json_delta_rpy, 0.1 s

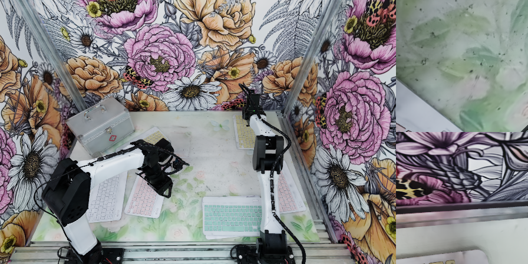R 695 -373 64, 76 -27 -59, -16 -96 24, 39. L 219 64 78, -20 -23 -95, -68 -67 31, 41. Camera -147 -66 877, 65 0 -76, -1 -100 0

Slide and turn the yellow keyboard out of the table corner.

{"right": {"position": {"x": -0.2, "y": -0.3, "z": -1.0}}, "left": {"grip": 0.43}}
